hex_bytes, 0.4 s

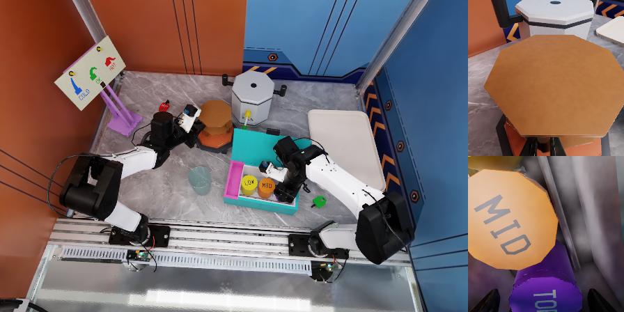R 201 839 308, -2 100 1, 51 0 86, 76. L -108 779 533, 64 39 66, 72 0 -69, 12. Camera 913, 2 89 46, 100 -2 0

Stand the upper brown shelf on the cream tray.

7FF8045FD7E584A8482999278237337E77567BEFFF
